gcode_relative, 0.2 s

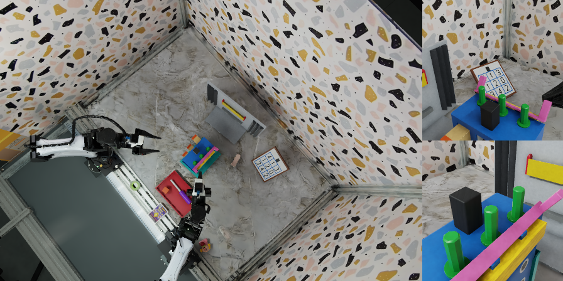R 290 -101 237, 68 71 -18, 72 -69 -1, 0. L 237 98 334, 68 -73 -6, -73 -69 0, 47. Camera 289 -169 1508, 10 12 -99, 76 -65 0

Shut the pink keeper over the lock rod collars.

T1 G91 G1 X0.0 Y-0.2 Z0.4
T2 G91 G1 X0.0 Y0.0 Z0.0 A0.0 B0.0 C0.0 S48.0
